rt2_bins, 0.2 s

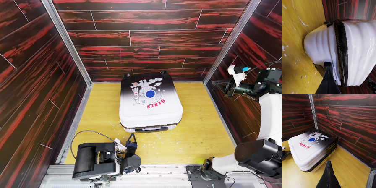R 358 -324 386, 65 71 -29, 74 -67 2, 0. L 193 116 82, 99 -8 -13, 12 -19 98, 0. Camera -46 58 797, 63 0 -78, 0 -100 -1

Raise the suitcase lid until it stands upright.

0 129 128 128 128 127 128 254 128 130 122 130 127 129 255
